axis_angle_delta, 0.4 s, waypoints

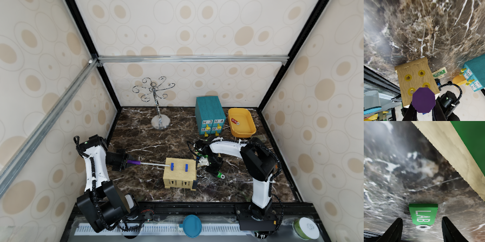R 201 -137 22, -19 -30 -94, 86 -51 -1, 49. L 190 308 173, 24 -55 -80, 94 -9 34, 17. Camera -137 68 883, 65 0 -76, 0 -100 1

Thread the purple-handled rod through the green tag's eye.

right position: 0.5 0.3 -0.9; rotation: 0.51 -0.58 0.63 0.9; gripper: 4.8
left rotation: 0.28 0.89 0.36 0.2; gripper: 0.0
